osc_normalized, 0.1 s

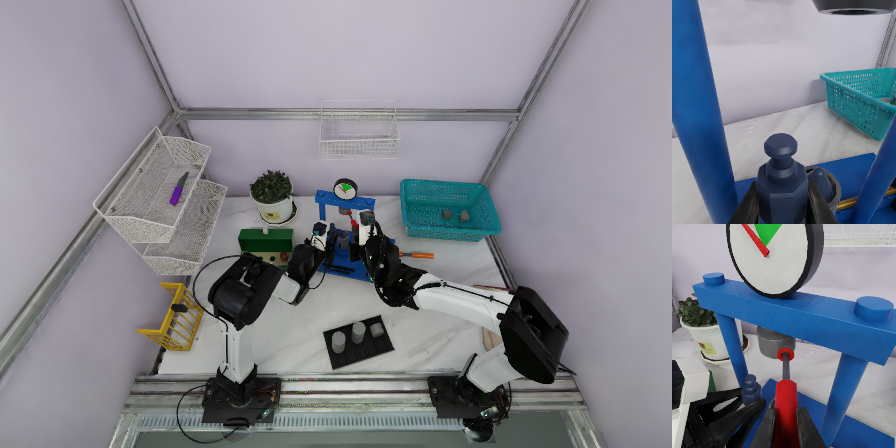R 374 -10 242, 94 28 -20, 29 -96 -1, 14. L 439 64 135, 87 -48 -5, -48 -88 2, 26. Camera -117 57 869, 63 -1 -77, -1 -100 0

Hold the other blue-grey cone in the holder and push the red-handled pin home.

[0.000, 0.000, 0.000, 0.000, 0.000, 0.000, 1.00, 0.012, -0.006, -0.001, -0.002, 0.006, -0.004, 0.66]
